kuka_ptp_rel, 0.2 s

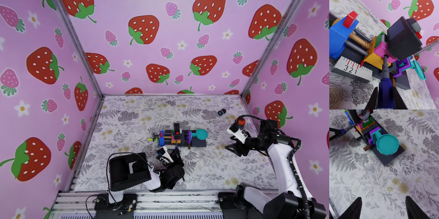R joints -18 61 52 -63 -39 -63, 231 -272 182, 42 52 -74, 77 -63 -1, 63. L joints -74 108 29 54 -57 -67, 233 0 79, 94 -25 -23, -1 -71 71, 19. Camera -123 66 883, 64 0 -77, -1 -100 0

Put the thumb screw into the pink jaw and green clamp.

R: GRIP(63.1)
L: PTP_REL {A1 0.13, A2 0.06, A3 0.02, A4 0.01, A5 0.18, A6 0.08}
L: GRIP(0.0)
